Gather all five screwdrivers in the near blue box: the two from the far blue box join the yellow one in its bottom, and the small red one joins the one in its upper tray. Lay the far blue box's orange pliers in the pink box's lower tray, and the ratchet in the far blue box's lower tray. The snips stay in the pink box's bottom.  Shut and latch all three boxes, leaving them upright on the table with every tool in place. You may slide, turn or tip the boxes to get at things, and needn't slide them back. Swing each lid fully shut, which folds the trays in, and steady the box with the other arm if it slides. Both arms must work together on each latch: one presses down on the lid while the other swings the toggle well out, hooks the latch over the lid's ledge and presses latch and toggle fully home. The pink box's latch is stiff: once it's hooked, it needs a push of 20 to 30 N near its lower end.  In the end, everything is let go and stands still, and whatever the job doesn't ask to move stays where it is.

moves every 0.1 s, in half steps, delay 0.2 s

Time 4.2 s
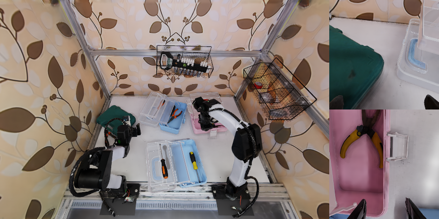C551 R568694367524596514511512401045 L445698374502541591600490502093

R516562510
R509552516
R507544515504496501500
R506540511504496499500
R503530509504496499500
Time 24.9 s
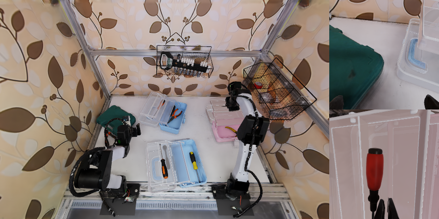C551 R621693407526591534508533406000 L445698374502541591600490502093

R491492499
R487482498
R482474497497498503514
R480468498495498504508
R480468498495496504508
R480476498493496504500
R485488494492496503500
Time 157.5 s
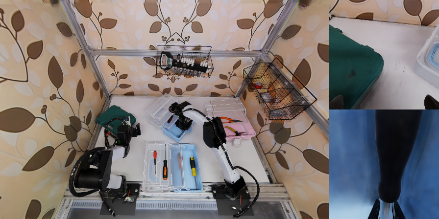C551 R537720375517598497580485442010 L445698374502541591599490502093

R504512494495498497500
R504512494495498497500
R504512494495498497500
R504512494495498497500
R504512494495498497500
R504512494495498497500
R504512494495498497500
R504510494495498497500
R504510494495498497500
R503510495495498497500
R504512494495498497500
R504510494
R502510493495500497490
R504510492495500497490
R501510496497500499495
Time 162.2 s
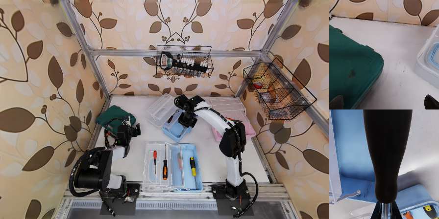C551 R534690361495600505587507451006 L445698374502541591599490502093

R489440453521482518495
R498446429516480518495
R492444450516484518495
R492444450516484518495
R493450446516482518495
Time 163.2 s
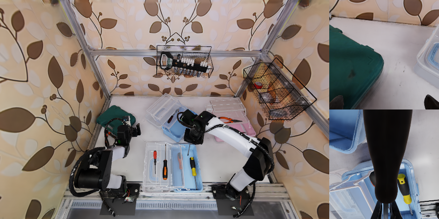C551 R538687334492600505596509473006 L445698374502541591599490502093

R498460444511486515495
R499458446511486515495
R503464438509484514495
R505468425509482514495
R502464442509486516495
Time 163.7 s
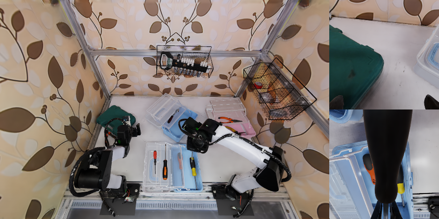C551 R540685321490599505598510484006 L445698374502541591599490502093

R501464453509492514495
R499468460507494515495
R499472460506494513495
R501472466506496513495
R501470472507498515495
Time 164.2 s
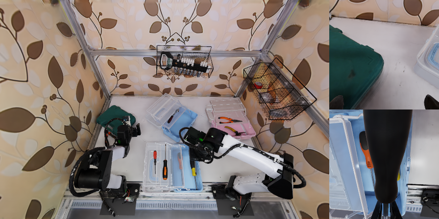C551 R541684310489599504599511497006 L445698374502541591599490502093

R501472478507500515495
R500472481507502515495
R498472482507502515495
R498474482506500513495
R498474482506500513495
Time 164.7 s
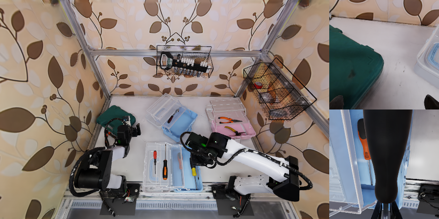C551 R542684304489599504599511501006 L445698374502541591599490502093

R498474488506502513495
R498474494507504515495
R497474499507506515495
R496474501507504515495
R494474502507504515495
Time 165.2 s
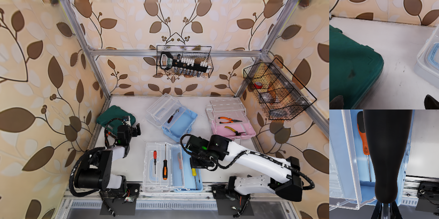C551 R542684302489599503599511503006 L445698374502541591599490502093

R494474502507504515495
R494476502506504513495
R494484502505502509495
R494492502
R494494502
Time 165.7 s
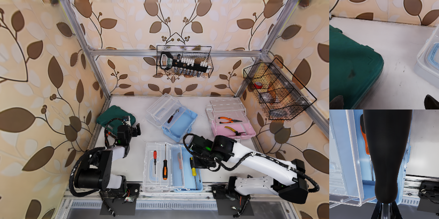C551 R543682301485599505599515502006 L445698374502541591599490502093

R495496504
R495496504
R495496504
R495496504
R497496503
R497496503
R498496501
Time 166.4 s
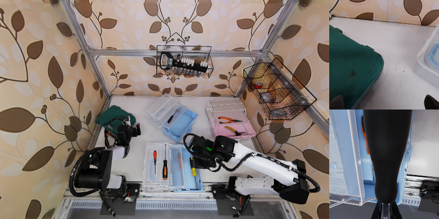C551 R542681301484599506599516501006 L445698374502541591599490502093

hold
hold
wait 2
R496530501
R491560505
R493562504
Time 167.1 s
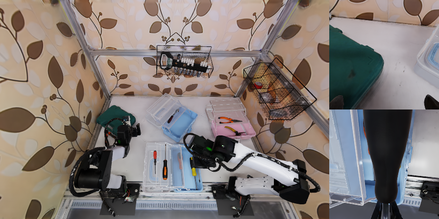C551 R542681301483598506599517501006 L445698374502541591599490502093

R492574503
R484578508
R487570506
R487578506
R484580508
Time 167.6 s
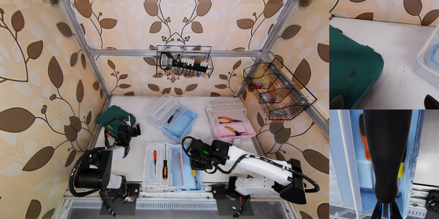C551 R541690302482598507598518502006 L445698374502541591599490502093

R489570504
R491568503
R487562504
R492554503
R496554501
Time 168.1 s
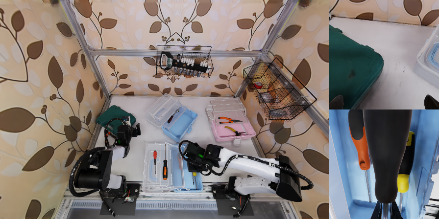C551 R538703303482598507598517502006 L445698374502541591599490502093

R498548501
R500550500
R503542497
R505536496
R505534496
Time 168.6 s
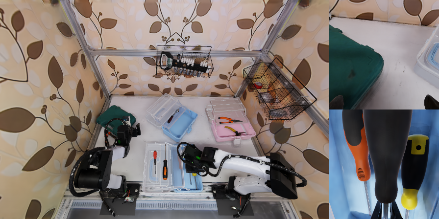C551 R536710304481598507598518502006 L445698374502541591599490502093

R509536495498502494495
R511538494496502493495
R511538494496502493495
R511538496496502493495
R513534496496500493514
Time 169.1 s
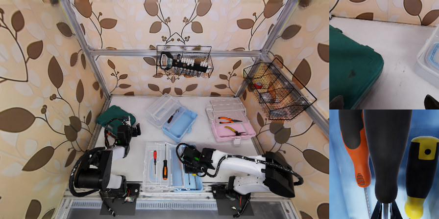C551 R535713304481598508598519502006 L445698374502541591599490502093

R515528493496500495512
R515524493496500495509
R518524492496502493500
R520524491495502491500
R522524491495502491500
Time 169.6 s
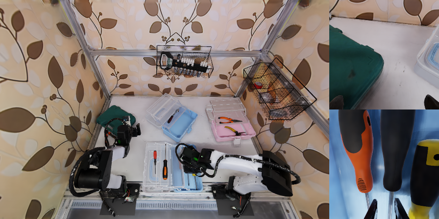C551 R534715305480598508598520502017 L445698374502541591599490502093

R520520491495500491500
R515514493496500493500
R505506496
R503502497
R503502497
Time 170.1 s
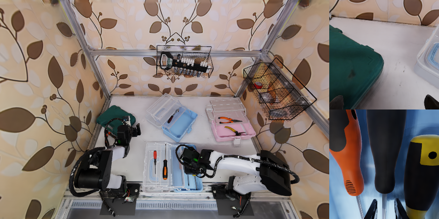C551 R536717304483598507598517502017 L445698374502541591599490502093

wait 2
R505482496 L507498515493512498500
R509464495 L515496527485524494500
R509436495 L521492539480536492500
R506414498 L526496540476542491500
R506400498 L531510530472544492483
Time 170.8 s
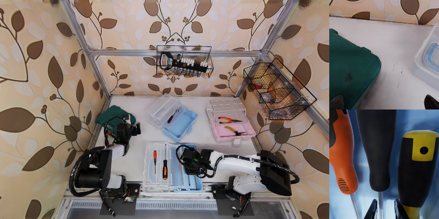C551 R538716303485599506599515501017 L446696377507543590599489498093

R515400493 L537518522470544493483
R518418492 L531520511473538494491
R522418491 L528518510475536494480
R524416490 L525514511477536493480
R522414491 L523512511479534492490
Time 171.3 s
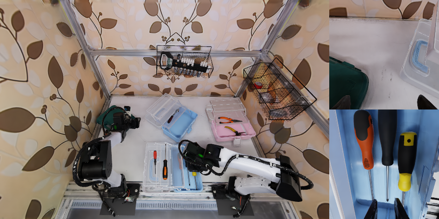C551 R538700303482598507598518501017 L449694385528552581596483478072

R523410501503494501500 L524508515476536491483
R530414509507490502500 L527506518473540490483
R535440537516480503500 L528504522472544490491
R537466561525472504500 L529506518471546489500
R528486552522474503500 L525512498473536490500
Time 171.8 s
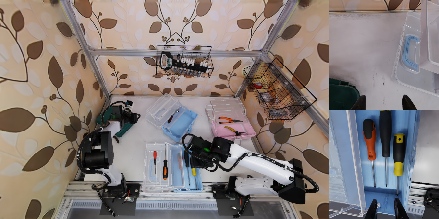C551 R541685304482598508598518502017 L453693393545559568589476462040

R521496558527466504500 L525516492473536488500
R517500570532462506500 L525514494471538489500
R511496564528468510500 L521510499475532489500
R506492570533464512500 L515508487482520491500
R502492577536458513500 L511512469485512492500
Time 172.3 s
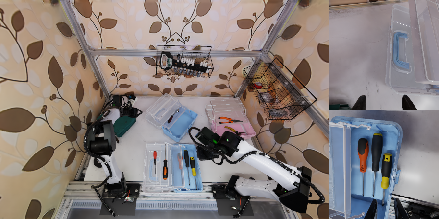C551 R549684314481597515598517514017 L456693398558563551580468448040

R499492566532464513500 L506510475487508494500
R499490572534462514492 L504506482492506494500
R497486579537458515492 L504504486494504494500
R494486565532464515500 L502502493496504495500
R495484573537460515500
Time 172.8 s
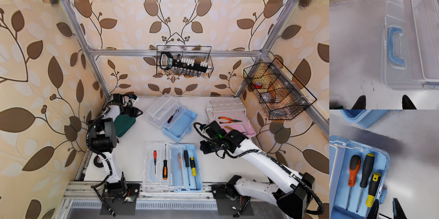C551 R555686327475593526593516532011 L458693398563565542575464444040

R492486578539456515500
R494486570532462515500
R494486576536460513492
R494484582539456515492
R491484568534462514500
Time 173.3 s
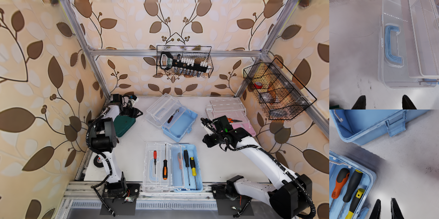C551 R559687340466588535587515548004 L458694397565565540573461444040

R494484570536462513500
R490482566539462515500
R491482568537462515500
R490482552531472511500
R487478544529472511500
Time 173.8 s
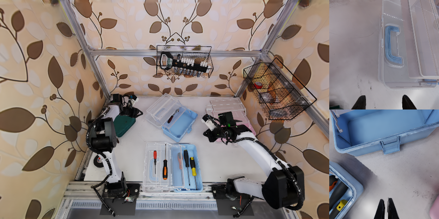C551 R562689352456581539577511563000 L458694397565565540573461444040

R486472540529474511500
R488476540525476511500
R492476539524480509500
R489472537524482509500
R489466537524482509500
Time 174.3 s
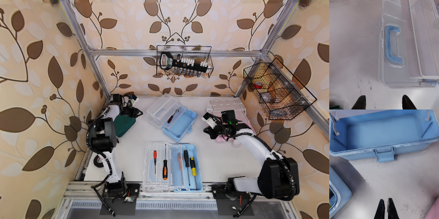C551 R564691358450576541569508572000 L458694397565565540573461444040

R491466537524484509500
R491466537522484510500
R490464535522486510500
R489462529520488510500
R487462525520490508500
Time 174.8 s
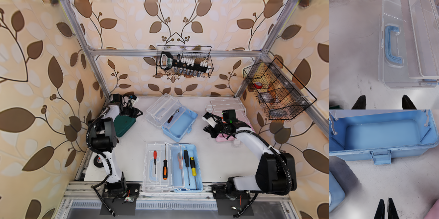C551 R565692361446574541565506575000 L458694397565565540573461444040

R486464521517490507500
R488464521517492507500
R487466519515492508500
R487466519515492508500
R491470518513494506500
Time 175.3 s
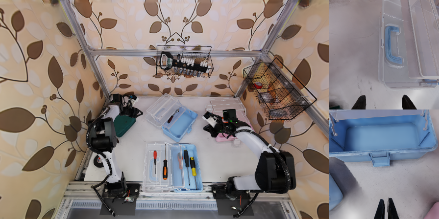C551 R564691362445572542564504577000 L458694397565565540573461444040

R494480513508496504500
R497492505
hold
hold
hold
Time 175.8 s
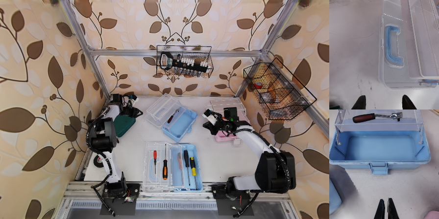C551 R563687365441568544561501579000 L458694397565565540573461444040

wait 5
L513524506
L526548515
L536566520
L543574515
L534558508
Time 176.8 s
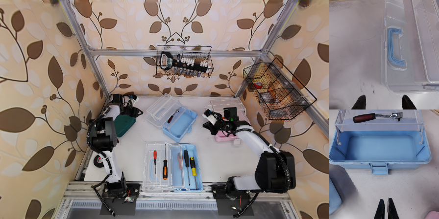C551 R563687365441568544561501579000 L458694399565564542574463444040

L528542510
L525532511
L526532508
L525534506
L522530503
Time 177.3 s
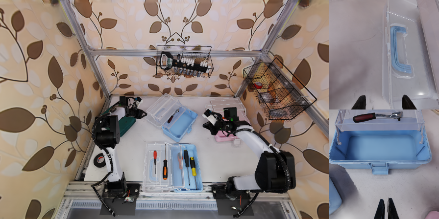C551 R563687364441568544561502579000 L464704403565564541573462444040

L518526504
L513518502
L514516504498498501492
L516516505498500501492
L518518504
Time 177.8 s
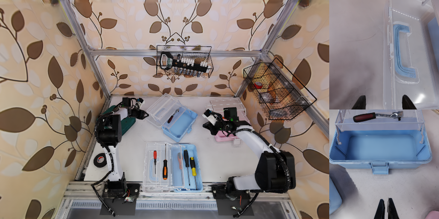C551 R563687364441568544561502579000 L467708404565564541574462444038

L514516504498500501467
L511512501498500501467
L502516499499498504488
L501520497499500504494
L501520497499500504494
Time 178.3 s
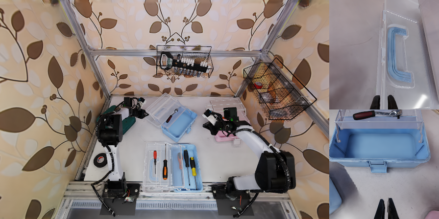C551 R563687364441568544561502579000 L469708405566563540573460444007

L501520497499500504494
L499520498
L497518499
L497518499
L499518498
L499518498
L499518498
L499518498
L499518498
L499518498
L499518498
L499518498
L499518498
L497504499506500513494
L497490499513500521494
L497474499521500531494
L496458499526498540494
L497442497530498547494
L497432497535500549493
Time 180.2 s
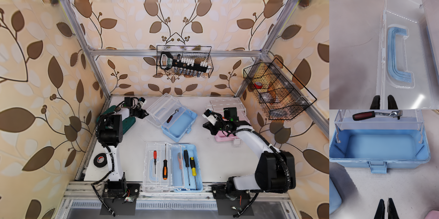C551 R563687364441568544561502579000 L470707405563565542574465443007

L498426494538500551493
L499426492538500551493
L504428486536500551494
L507430483536500551494
L510432480536498551493
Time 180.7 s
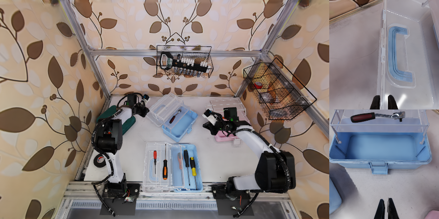C551 R563687364441568544561502579000 L471695405547569555579495439007

L511436477536498551494
L515440474533498550494
L516442472533498550494
L517446469533498550494
L518448467533498548494
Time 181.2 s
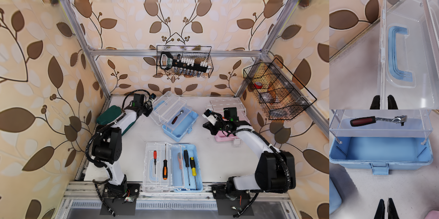C551 R563687364441568544561502579000 L476683402528565570575530441007

L520454464531498549494
L523458463531498549494
L525460460531498549494
L527464460532498551494
L528470457531496549494
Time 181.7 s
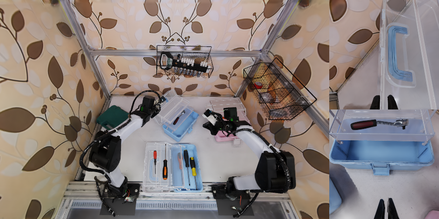C551 R563687364441568544561502579000 L484674397513554583563560451007

L530472456531496549494
L529478455531496549494
L529482455529496549494
L531488454529496549494
L532492456529496549494
